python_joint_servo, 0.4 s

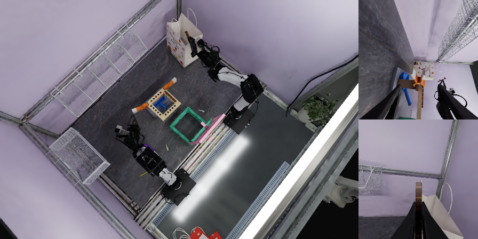R joints -4 85 52 46 3 -8, 471 -347 350, 97 -12 22, -15 -98 12, 11. L joints 0 114 42 64 43 -84, 453 186 121, 72 -68 -10, 7 -7 100, 66. Camera -11 290 1498, 18 -20 -96, -74 -67 0
right.servo_j([-0.064, 1.489, 0.910, 0.803, 0.046, -0.139])
right.gripper.move(0.011)
left.servo_j([0.000, 1.982, 0.730, 1.118, 0.743, -1.465])
left.gripper.move(0.066)

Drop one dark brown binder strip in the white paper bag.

right.servo_j([-0.166, 1.804, 1.156, 1.073, 0.070, -0.030])
right.gripper.move(0.000)
